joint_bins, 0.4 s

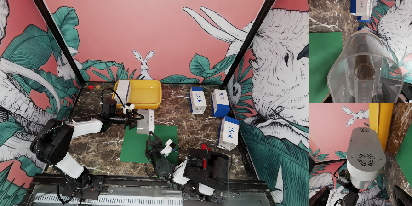R joints 76 97 15 84 51 98, 205 -22 164, 91 41 1, -6 17 -98, 94. L joints -19 94 43 21 59 -67, 307 39 160, 12 -96 -24, 10 -23 97, 61. Camera -106 -73 878, 60 5 -80, 8 -100 0

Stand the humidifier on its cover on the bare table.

112 101 108 96 98 127 254 153 113 137 41 139 190 55
